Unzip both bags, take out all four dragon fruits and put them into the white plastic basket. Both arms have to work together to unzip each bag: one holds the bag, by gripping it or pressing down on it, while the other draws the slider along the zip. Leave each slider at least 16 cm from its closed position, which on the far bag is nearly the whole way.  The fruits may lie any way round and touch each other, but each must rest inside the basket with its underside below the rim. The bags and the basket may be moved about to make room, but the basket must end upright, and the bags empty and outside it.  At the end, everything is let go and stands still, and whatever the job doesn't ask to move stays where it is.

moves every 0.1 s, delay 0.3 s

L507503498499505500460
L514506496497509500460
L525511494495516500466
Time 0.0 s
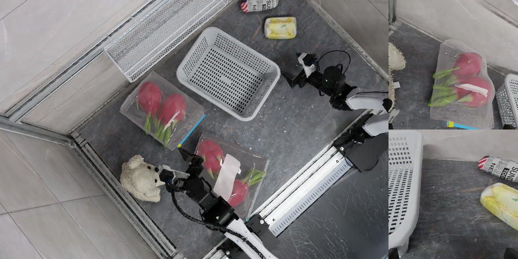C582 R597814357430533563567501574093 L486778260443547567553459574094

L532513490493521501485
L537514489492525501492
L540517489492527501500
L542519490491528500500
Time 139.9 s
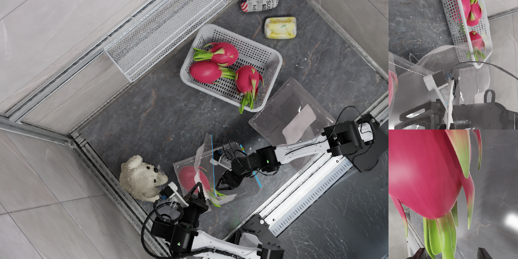C582 R528828237437561452543579545046 L508781241527550582547419534002

R499490492
R499490492
R499490492
R499491493
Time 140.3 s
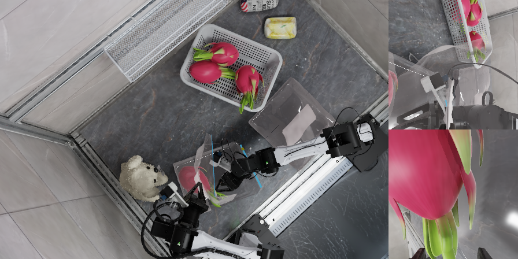C582 R527829236437561452544579544046 L508781241527550582547419534002

R499491495
R499493498
R499494500
R499495501
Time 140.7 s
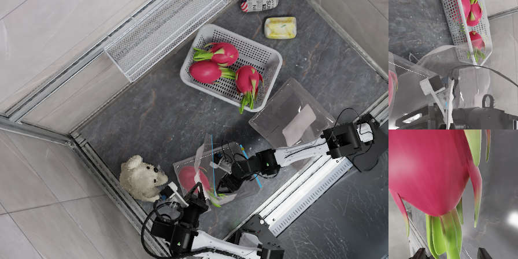C582 R527828234437561452543579544046 L508781241527550582547419534002

R499495501
R500495500
R500495500
R500495500
R500495500
R500495500
R500496500
R500496500
R500496500
R500496501
R500498500
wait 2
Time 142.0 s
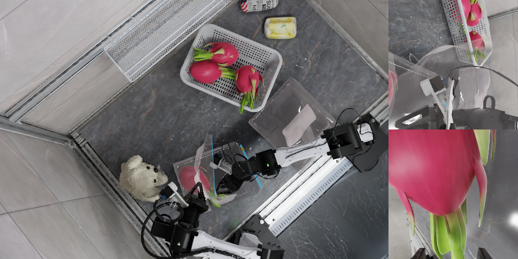C582 R527827234436560452542580543046 L508781241527550582547419534002

R500502501
R500502501
R500502501
R500502500
R500502500
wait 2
R495505497497502502500
R490509493495504505500
R485514489494504505500
R485523486496504503500
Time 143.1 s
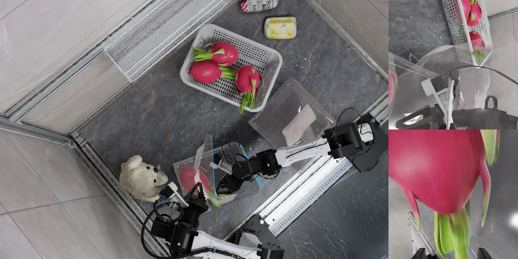C582 R527826234436559451542580543046 L508781241527550582547419534002

R487531486497503499500
R489530488498502498500
R490523491
R491520493499502500500
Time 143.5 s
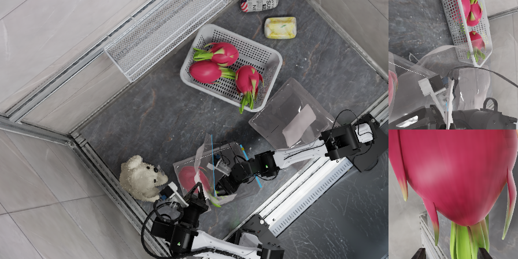C582 R522825231431552451537585538046 L508781241527550582547419534002

R493521493
R494523493
R495525493
R495524494
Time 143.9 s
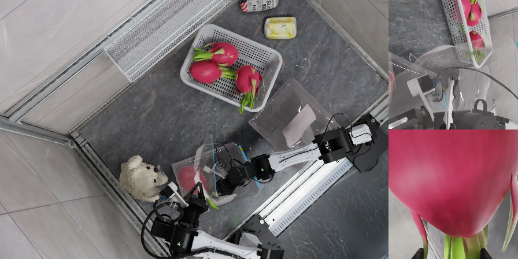C582 R519827229429551451537586536046 L508781241527550582547419534002

R498523495
R500523496
R502523497500501497500
R502522497500501497500
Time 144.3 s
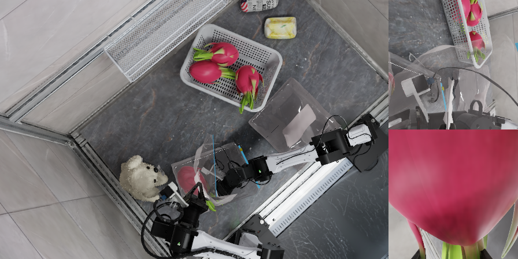C582 R517828228428550451536587535046 L508781241527550582547419534002

R502523498500501497500
R503523498500500497500
R503521498501500497500
R503513499
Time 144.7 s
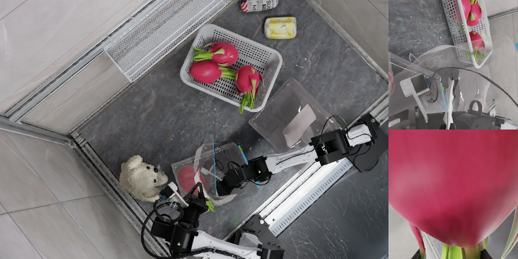C582 R516828227428549451536587535046 L508781241527550582547419534002

R501504499
R501502500
R501502500
R501502501
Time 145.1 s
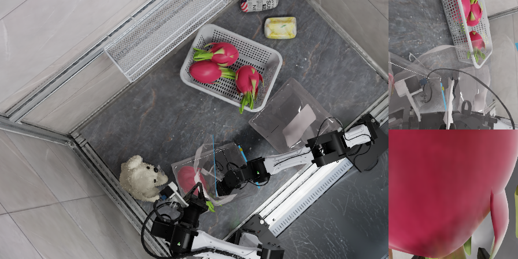C582 R517833227429551451538586535046 L508781241527550582547419534002

R501502501
R501502501
R501502501
R501502501
R501502501
R501502501
R501502500
R501502500500500499460
R501502501500500499460
R501502501500500499475
R503507504500501496484
R503507503500501496485
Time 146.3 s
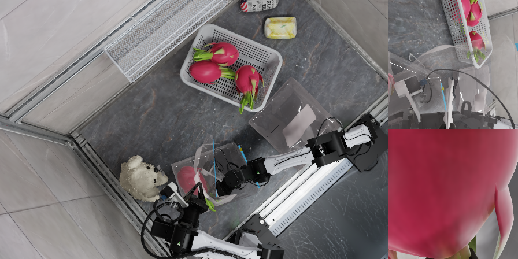C582 R516833226429550451536586535021 L508781241527550582548419534002

R504508503501501496485
R504507502501500496490
R504507502501500496490
R504507502500500497490
R503506501
R503506501
R504506500
R503505500
R503505500
R503505500
R503505500
R503505501
R503505501
R503505501
R503505500
R503505500501501498525
R502505501501501498525
R500502501500500499519
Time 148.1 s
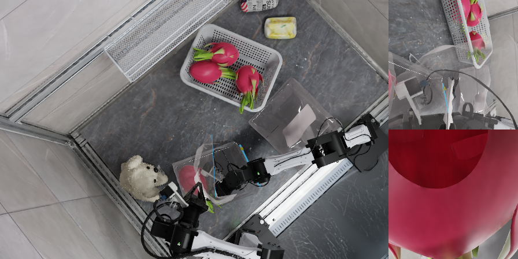C582 R516832226428549450535587535016 L508781241527550582548419534002

R495494501501500504500
R495494499502499504500
R496494499502499504500
R493494499502505505500
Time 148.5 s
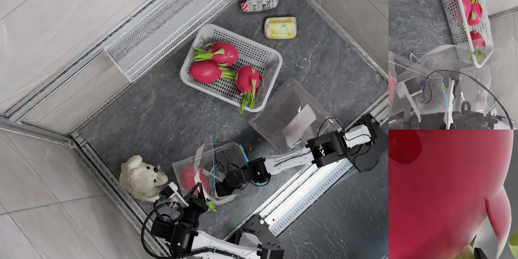C582 R518835226430552450540585533039 L508782241527550582548419534002

R491495498503511507500
R488495499503515508500
R487497498502518508500
R488497499501515508500
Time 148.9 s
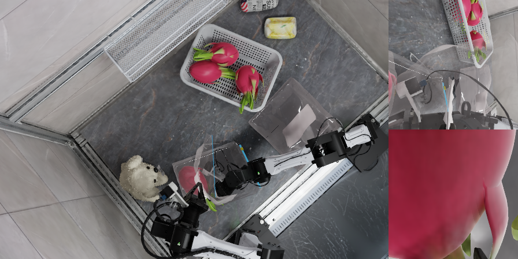C582 R518834226430552452540585533039 L508782241527550582548419534002

R487497498500512507500
R486498497499510507500
R488498498499508506500
R490499498499506505500
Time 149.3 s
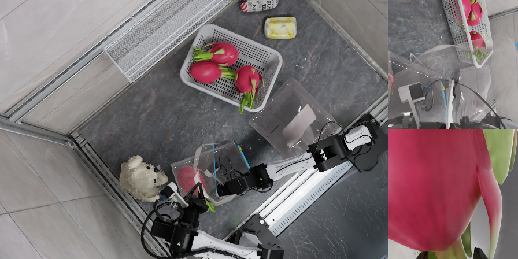C582 R516834226422551464541585532039 L508781241527550582548419534002

R493499499498504504500
R493499499498502504500
R494499498498502503500
R494499498498502503500
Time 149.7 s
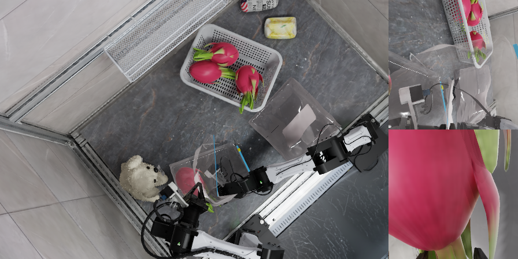C582 R515834225419550469541586531039 L508781241527550582548419534002

R495499498499501503500
R497499499
R498499499
hold
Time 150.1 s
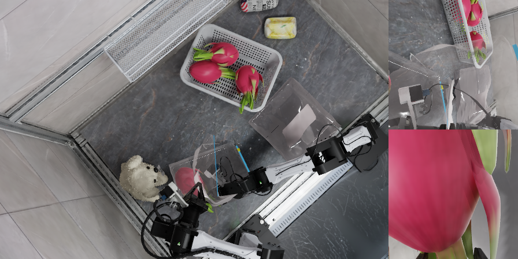C582 R514834225418548469540587529039 L508781241527550582548419534002

hold
hold
hold
R501500499500500500461
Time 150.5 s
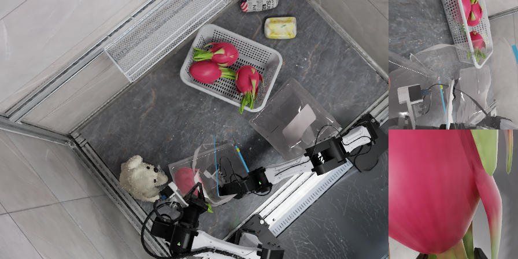C582 R513834225417547470539588529039 L508781241527550582548419534002

R500499499500500500461
R500497500499501500479
R502504504499502497483
R502504504499502497484
R502504503499501497484
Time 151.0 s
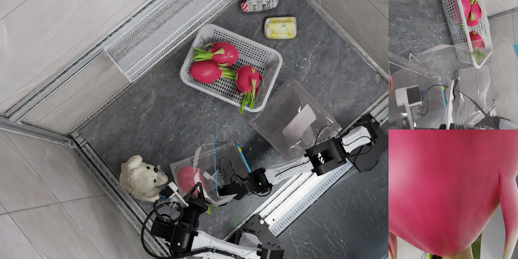C582 R513833224416544468535589530017 L508781241527550582547419534002

R502504503499501497490
R502504502499501497490
R503504501
R503504501
R503504501
R503504501
R503504501
R503504501
R503504501
R503504501
R503504501
R503504501
R503504501
R508502503500499496504
R514499505500498494500
R524495511499495486500
R531492515499491480500
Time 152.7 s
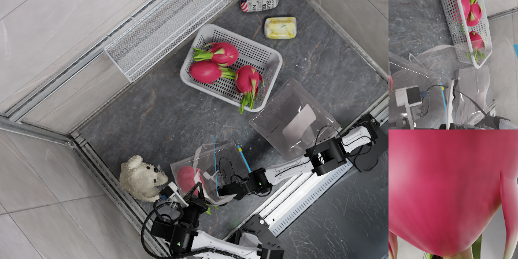C582 R513832224416544468536589529017 L508781241527550582547419534002

R535488519498488476500
R535486520496487476500
R528487516495490481500 L501502499
R532478519493491481500 L502503499
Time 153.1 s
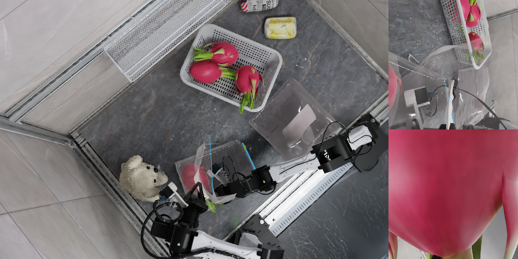C582 R517831226421551467543585529017 L508781241527549583547418534002

R538468524492491479500 L501503498
R531473521494493483500 L499504498499501503499
R520482514497495490500 L497505498498500503499
R507490508499497497500 L496506497497500504499
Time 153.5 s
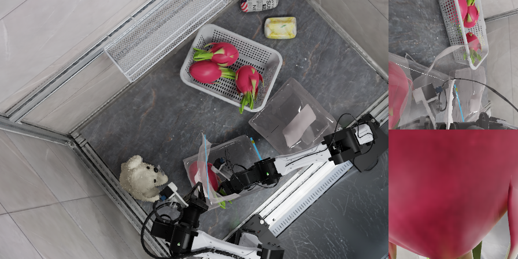C582 R528826230439567457559574533017 L509780241528548583545417533002

R502493506 L495506497497500504499
R502494506 L495506498498500504499
R502494506 L496505498498500503499
R501495505 L496505498498499503499
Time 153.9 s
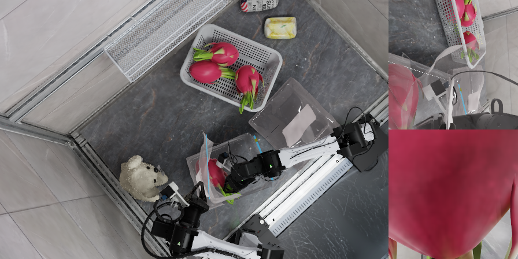C582 R534822233449572452566568531017 L509780241529547584545416532002

R500495504 L496504498498499503499
R498496504 L497504498
R497496503501500503500 L497503499
R496496503501500503500 L497503499
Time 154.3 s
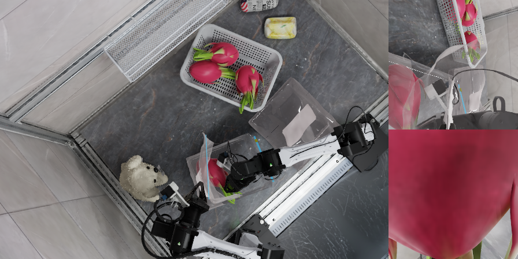C582 R535822234451572451567567532017 L509780241528547583545417532002

R495495502501501503500 L498502499
R495495502501501503500 L498502499
R495496502501501503500 L498502499
R495496502501501503500 L499502499
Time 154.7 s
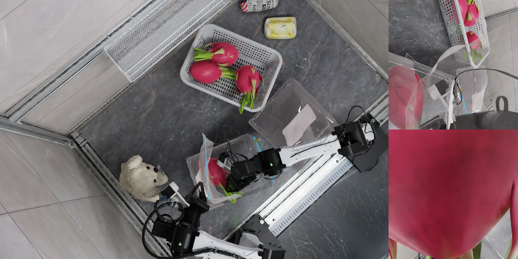C582 R535822234452573451567567533017 L509780241527548583546418533002

R495495502501501503500 L499501499
R495495501500501503500
R502493504500501503500
R508490506500501503500
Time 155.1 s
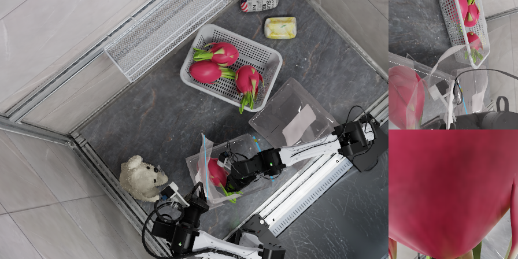C582 R535822234452573451567567533017 L509781241527549583547418533002

R508490506
R507489506
R504489504 L502499500
R500476492496497508500 L507494505504502496499
R501475486496495508500 L507494505504502496499
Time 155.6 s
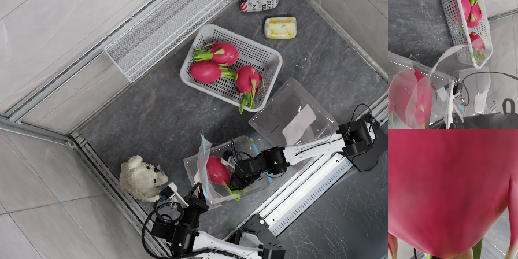C582 R540823238453575454569564534017 L507782240525551582548420535002

R499473486495495509500 L507495504503502496499
R497472485495495510500 L506495504503501495499
R497471486495495510500 L505495503503501496499
R493471485495495510500 L504495503502500496499
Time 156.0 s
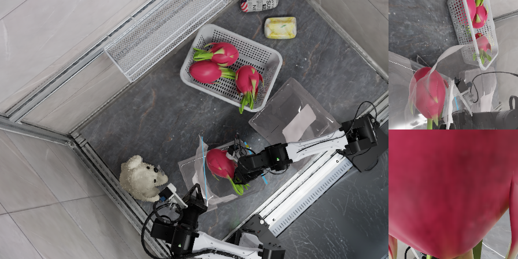C582 R544825242455578458573560533017 L507782240524553582550421536002

R490472484494495511500 L503495503502500497499
R488473483494495511500 L502496502
R488473483494495511500 L501497501
R487473483494495512500 L500497501
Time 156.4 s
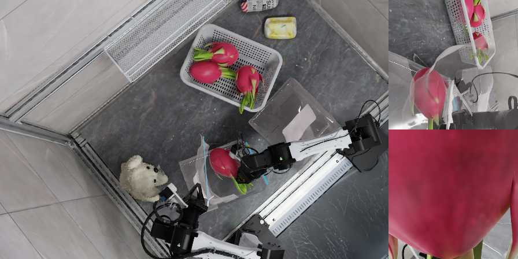C582 R546824242456579458574559533017 L508782240526551582548420535002

R487473483494495512500 L500498501
R487473484495495511500 L499498501
R487475485495496511500 L498499501
R489479488496496509500 L497499501
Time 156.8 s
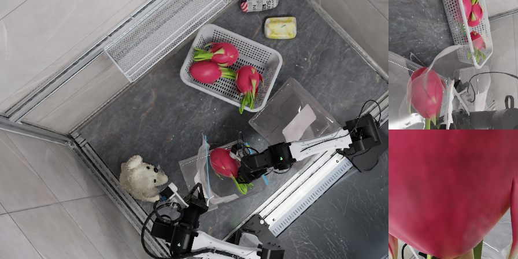C582 R547824242456579457574559533017 L508782240527550582547418534002

R490484490497497507500 L497499501
R493489492498497505500 L497499501
R496492494499498503500 L497499501
R498496496 L497499501
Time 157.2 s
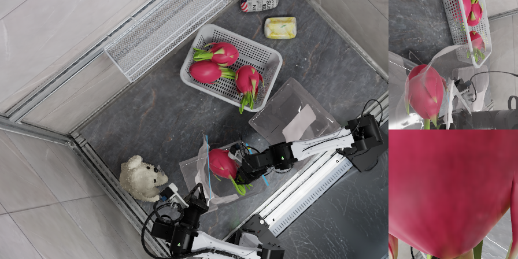C582 R544820241451575455570564532017 L509782240527550582545418535002

R500500497 L498499501
hold
R501502500
R501503501
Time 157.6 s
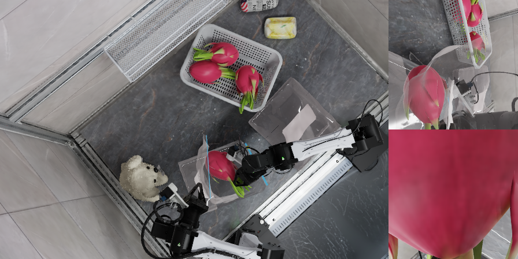C582 R543817240449572453566567532017 L508781240526550583546418535002

R500502501
R501502501
R501502501
R501503501
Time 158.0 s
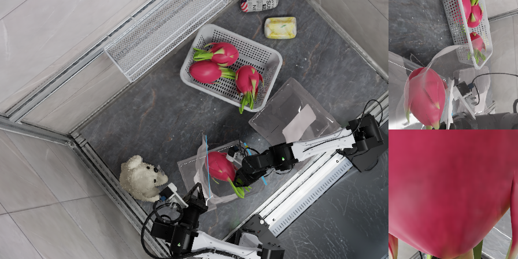C582 R543817239449572453566568532017 L508781240526550583547419535002

R501503501
R501503501
R506496511499501500500
R512488521499502500500
R519477537498504501500
R523466550498505501500
R522462558497505502500
R521464557497504501500
R519471555497502500500
R517476552497501498500
